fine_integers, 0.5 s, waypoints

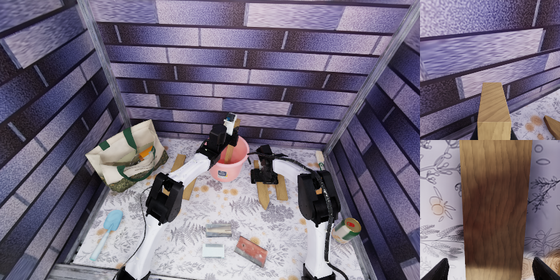R 446 -215 20, 25 -1 -97, -5 -100 0, 79. L 592 -75 249, 83 -54 -12, -54 -84 1, 18. Camera -115 51 885, 70 -1 -71, -1 -100 1
44564,-21543,1953,31091,-739,3979,7913,59175,-7500,24917,20176,-5872,17886,1788

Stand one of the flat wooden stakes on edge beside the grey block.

43699,-21589,3716,31137,-773,3739,2938,59108,-7498,25049,20132,-5865,17937,7017
